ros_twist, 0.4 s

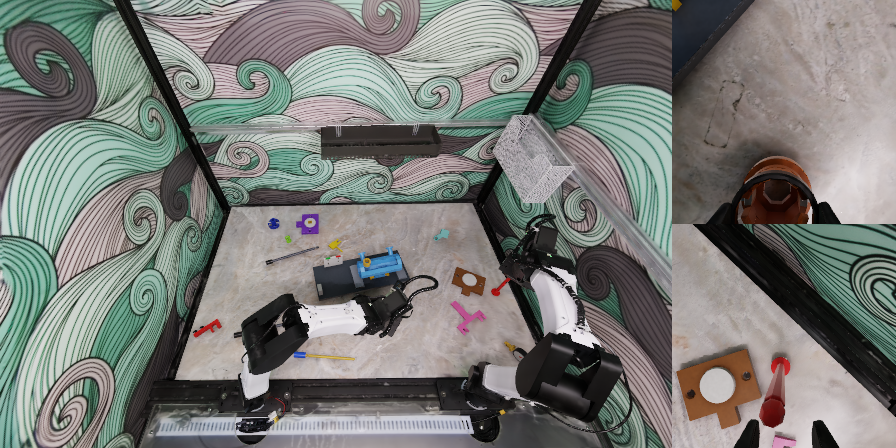R 286 -468 172, 36 -36 -86, -72 -70 -1, 30. L 214 -84 52, 41 -32 -86, -61 -79 1, 48. Camera -114 61 905, 64 1 -77, -1 -100 -2

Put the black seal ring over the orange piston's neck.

right_twist: {linear: {x: 0.000, y: 0.000, z: 0.000}, angular: {x: 0.00, y: 0.00, z: 0.00}}
right_gripper: {position: 0.030}
left_twist: {linear: {x: -0.005, y: -0.003, z: -0.031}, angular: {x: 0.00, y: 0.00, z: 0.00}}
left_gripper: {position: 0.043}
